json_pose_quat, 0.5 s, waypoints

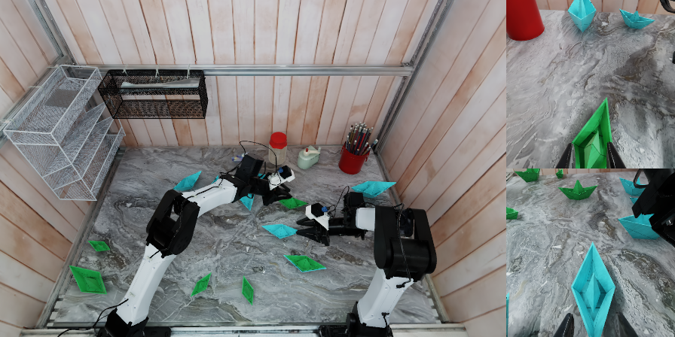R 310 -181 71, 16 92 -34, 98 -18 0, 34. L 439 -148 83, 9 -87 -48, -99 -11 0, 22. Camera -141 -28 901, 65 0 -76, -1 -100 -1
{"right": {"position": [0.310, -0.181, 0.071], "rotation": [0.368, -0.629, -0.526, -0.439], "gripper": 0.034}, "left": {"position": [0.439, -0.148, 0.083], "rotation": [0.343, 0.640, -0.574, 0.379], "gripper": 0.022}}

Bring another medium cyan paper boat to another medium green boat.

{"right": {"position": [0.313, -0.179, 0.060], "rotation": [0.368, -0.629, -0.524, -0.440], "gripper": 0.035}, "left": {"position": [0.438, -0.155, 0.070], "rotation": [0.344, 0.637, -0.574, 0.381], "gripper": 0.021}}
